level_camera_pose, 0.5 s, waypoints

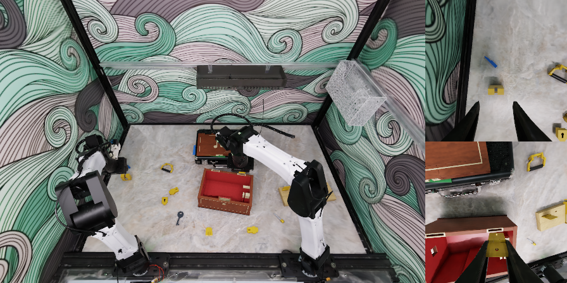R 120 726 469, 17 97 19, 97 -14 -18, 28. L -420 768 501, -4 91 42, 100 0 9, 53. Camera 871, 0 76 65, 100 0 0
R530682367517597519597486482028 L395692375496591542600500509053

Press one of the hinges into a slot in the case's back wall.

R530683367518596520597486482000 L395692375496591542600500509052
